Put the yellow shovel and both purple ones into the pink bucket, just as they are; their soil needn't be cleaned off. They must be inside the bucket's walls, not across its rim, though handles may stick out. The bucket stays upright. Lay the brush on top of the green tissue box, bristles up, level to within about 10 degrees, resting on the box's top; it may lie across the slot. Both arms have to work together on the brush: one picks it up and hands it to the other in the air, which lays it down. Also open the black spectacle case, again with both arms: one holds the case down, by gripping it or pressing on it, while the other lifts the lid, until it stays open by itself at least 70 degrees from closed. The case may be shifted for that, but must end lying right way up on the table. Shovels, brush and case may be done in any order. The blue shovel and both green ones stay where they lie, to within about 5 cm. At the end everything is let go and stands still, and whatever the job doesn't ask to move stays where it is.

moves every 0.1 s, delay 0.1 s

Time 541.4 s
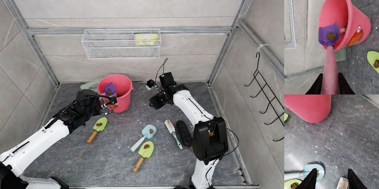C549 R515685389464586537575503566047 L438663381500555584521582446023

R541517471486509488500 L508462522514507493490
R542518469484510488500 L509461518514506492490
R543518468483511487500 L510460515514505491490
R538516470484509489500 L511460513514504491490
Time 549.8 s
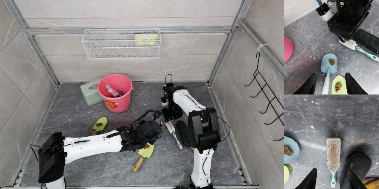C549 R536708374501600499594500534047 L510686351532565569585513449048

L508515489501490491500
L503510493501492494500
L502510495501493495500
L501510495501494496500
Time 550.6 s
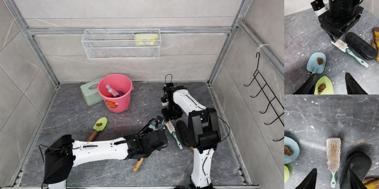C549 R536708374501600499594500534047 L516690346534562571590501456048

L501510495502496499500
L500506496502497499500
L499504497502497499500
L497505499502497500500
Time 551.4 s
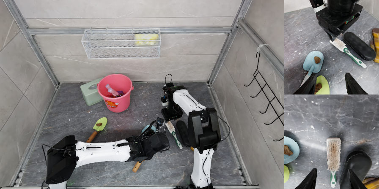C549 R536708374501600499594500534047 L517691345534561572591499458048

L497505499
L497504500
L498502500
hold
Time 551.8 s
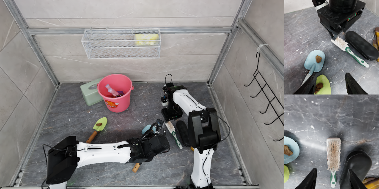C549 R536708374501600499594500534047 L516693345532560573591501459048

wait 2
R499505502501499500500
R499510503
R498518503502498500500
R497523503503497500500
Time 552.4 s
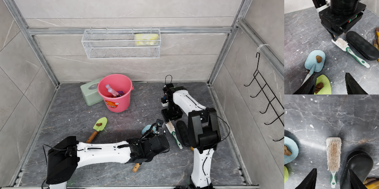C549 R537710373501600498594500534047 L516692345532560573591501459048

R497528503503497500500
R497529504503498501500
R496525506503498501500
R496521507503498501500
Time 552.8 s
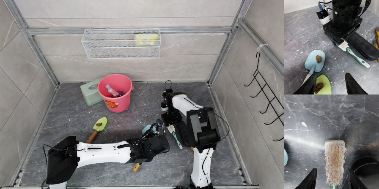C549 R537720371501600496594500535047 L516692345532560573591501459048

R496514508503498501500
R496510507502498501500
R496505506
R497503505
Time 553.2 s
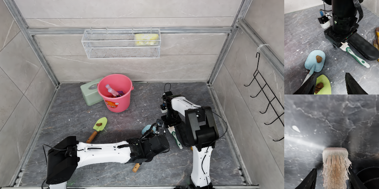C549 R537723372501600497594500535047 L516692345532560573591501459048

R497501504
R497501504
R497501504502499501494
R497502504502499501494
R497501502501499500460
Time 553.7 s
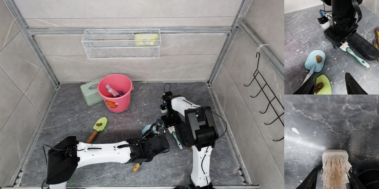C549 R537723373501600498593500536042 L516692345532560573591501459048

R498501499500499500460
R499496497499500500468
R499491496498500500468
R499480497498502500468
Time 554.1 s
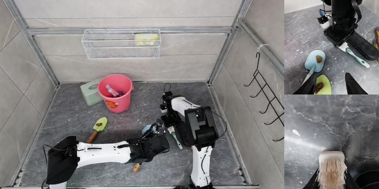C549 R537724373501600498593500536032 L516692345532560573591501459048

R499469498499505500490
R498463504501511500490
R498460507502517500490
R498463508502523500490
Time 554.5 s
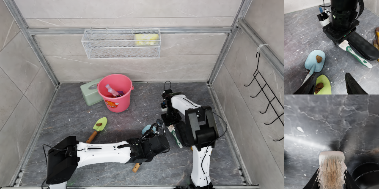C549 R537718373501600496595500530032 L516693345532560573591501459048

R499466508502526500490
R500470507501529500490
R500473507501530500490
R501476508500531500490
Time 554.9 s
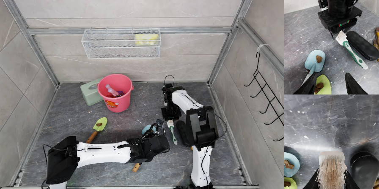C549 R536710377500600498600500507032 L516693345532560573591501459048

R502479508499531499490
R502482507499530499490
R503484506499529499490
R504485505499525499490
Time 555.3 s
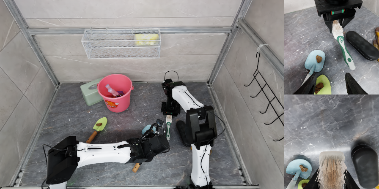C549 R535705380500600499598500480032 L516693345532560573591501459048

R504486506499521499490
R503489505500516499490
R503492503500512499490
R504493501500508499490
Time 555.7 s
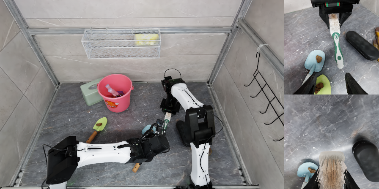C549 R535704382500600499594500466032 L516693345532560573591501459048

R504493502500506499490
R503493502500505499490
R503493503501504499490
R504494502501503499490
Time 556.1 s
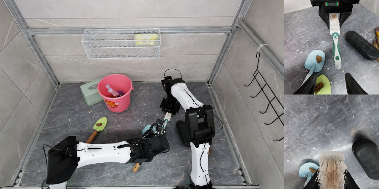C549 R535703382500600498593499463032 L516693345532560573591501459048

R503495502
R503496501
R502497501
R502498501
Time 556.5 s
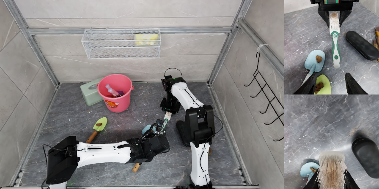C549 R535702382500600498592499461032 L516693345532560573591501459048

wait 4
L505498505500501499500
L509496509500501498500
L517498518
L524500525501501497500
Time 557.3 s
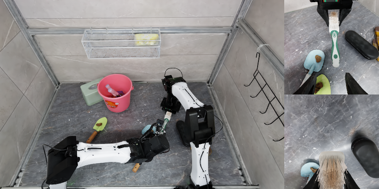C549 R535702382500600498592500461032 L518692345533560572591500458048

L525508530
L519514529
L517513524501500500500
L516508520
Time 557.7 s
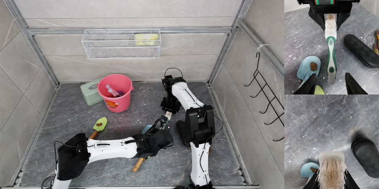C549 R535702382500600498592499461032 L523697352533561572591501458048

L514501516
L510501514
L508503514
L508505514501499499500
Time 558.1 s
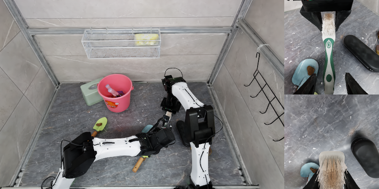C549 R535702382500600498592499461032 L525699354533561572591501458048

L508506514
L507505513
L506504512
L505505513
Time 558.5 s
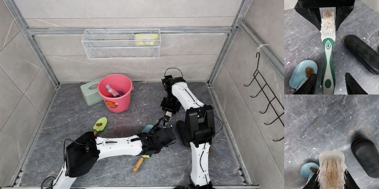C549 R535702382500600498592499461032 L525701356532561572591501458048

L505503512
L505502511
L505500509
L505500508
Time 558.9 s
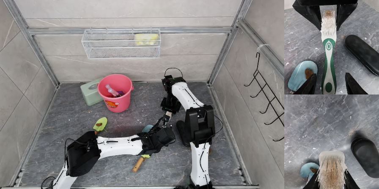C549 R535702382500600498592499461032 L526702357533561572591501458048

L505500508
L505500508
L504500507
L502499505
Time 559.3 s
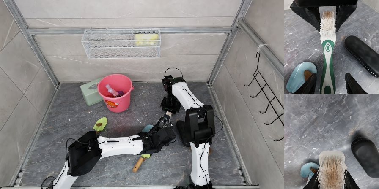C549 R535702382500600498592499461032 L526702358533561573591501459048

L501498503
L501498501
hold
hold
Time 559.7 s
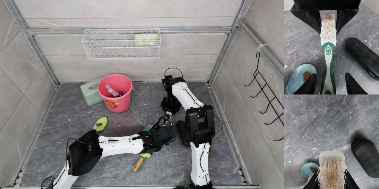C549 R535702382500600498592499461032 L527702359533560573591500459048

L500501500500500501490
L500501500500500501490
L500501500499500501484
L499502499499500501489
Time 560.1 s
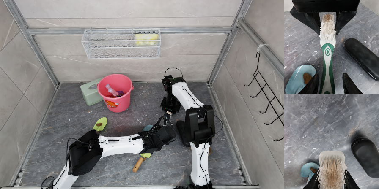C549 R535702382500600498592499461032 L527702359533560573591500459034

L498503499499500501467
L499503498499500501472
R498500499 L500503498499500501478
R497500499 L500503498499500501479
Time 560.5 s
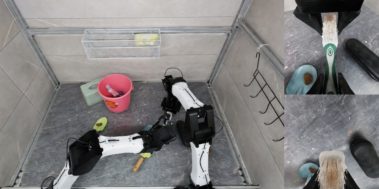C549 R536702382501600498592498462032 L527702359533560573591500459022

R498498498499501501528 L500503498499500501479
R498497497498501501528 L500503498
R499489496498501501525 L499503498
R500483493
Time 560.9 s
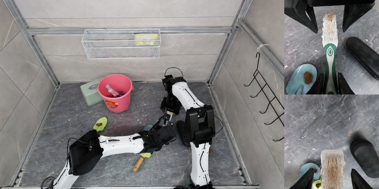C549 R536701383501600499592499461059 L526704359532562572591502458022

R502480496498496502500 L501495501
R503480499499493504500 L501494501
R515477498504489506500 L501495501
R527478494507487507500 L500496501
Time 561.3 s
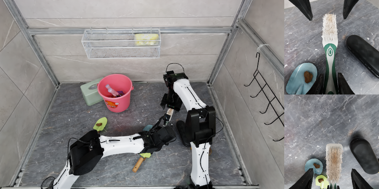C549 R536694385497600502593504464059 L526704359531562572591502459022

R529481491508487507500 L500497501501500499490
R532482491513486506509 L497494503500501500490
R531488493516483506509 L494492504
R524495494513484505505 L494491504499502500490
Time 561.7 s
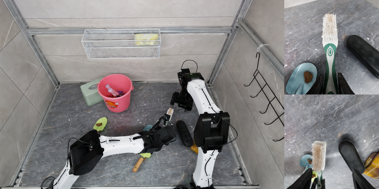C549 R549687380491599511596512473067 L526704359532562572591502458022

R525500495517482503505 L485481509498502500490
R526506494519481502505 L477470514498503501490
R522512488519481500508 L471459516498502500490
R517510492520482498506 L468451517499502499490
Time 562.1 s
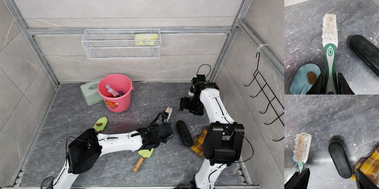C549 R560689374486596523598517486074 L522700363531565570591501458022

R511511496519482497500 L468454514499503499490
R504514496518482496500 L467460511498503500490
R501517494516483496500 L465466509497503501490
R501518492516485495500 L464469509497503501490
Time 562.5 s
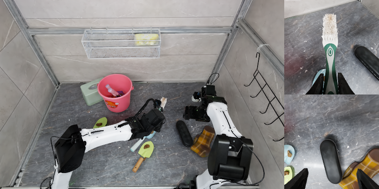C549 R563694368485593535599515502077 L513687369533564569591497459022

R499511498513488496500 L472477504498504501490
R496510497513489496500 L471477504499503501490
R493511495513489495500 L468477503498503501490
R491516486512488495500 L463474505498503501490
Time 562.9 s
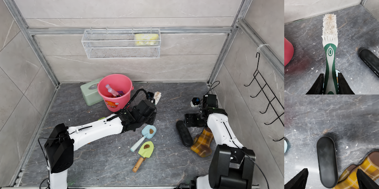C549 R563698364486589543599510513077 L505680373533566568591496459022

R492511491509490496500 L469477504
R492507496509491497500 L467477503
R490507497509492497500 L466480501499503501490
R487511491508491497500 L461479502498502502490
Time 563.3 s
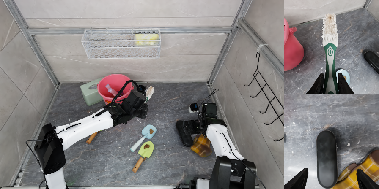C549 R562701360487587548598504519077 L496674376533566567591495459022

R488508494506492498500 L468482502
R491505498506494498500 L467481501
R492504500505495499500 L466480500499503501490
R492506497504495499500 L460476501499503500490
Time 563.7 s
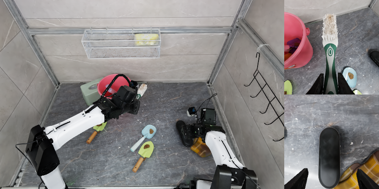C549 R560703357487584552597501523077 L486670379532568566592496461022

R493505498503495499500 L466479500
R494504500502496499500 L466480499500502500490
R494504501502496500500 L467483497500502501490
R495504501501496500500 L461483498
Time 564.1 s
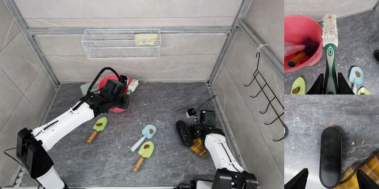C549 R559703357486584553597501524077 L474665382530569566593495463022

R495505501501497500500 L468485498500502500490
R495505500501497500500 L466485497500502500490
R495504500 L466487496499502501490
R497503500 L460487496
